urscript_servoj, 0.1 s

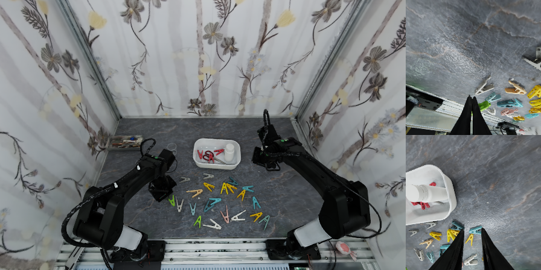R joints 18 88 70 -52 2 36, 331 -203 139, 34 7 -94, -29 -94 -17, 29. L joints -20 84 54 -64 10 -62, 194 207 70, -13 -11 -99, 66 -75 0, 3. Camera -127 56 891, 64 -1 -77, -1 -100 0
servoj([0.3097, 1.5383, 1.2231, -0.9018, 0.0347, 0.6252]) # right
rq_move(177) # right
servoj([-0.3524, 1.4663, 0.9356, -1.1134, 0.1714, -1.0882]) # left
rq_move(247) # left

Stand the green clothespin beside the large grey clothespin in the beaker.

servoj([0.3085, 1.5411, 1.2212, -0.8992, 0.0370, 0.6245]) # right
rq_move(174) # right
servoj([-0.3517, 1.4656, 0.9357, -1.1063, 0.1693, -1.0831]) # left
rq_move(255) # left
